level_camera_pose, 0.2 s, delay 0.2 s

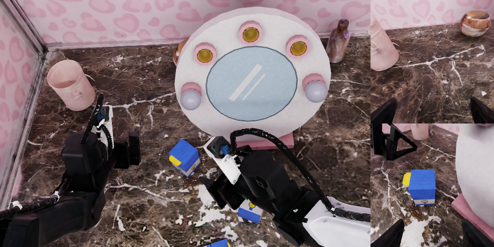R -35 775 312, -63 50 59, 69 0 73, 77. L -267 782 413, 7 48 87, 99 5 -11, 92. Camera 856, -12 87 47, 99 13 0
R491694328437550559569500573077 L433695353507548587599505489092

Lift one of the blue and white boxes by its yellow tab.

R487695328436551558567500574077
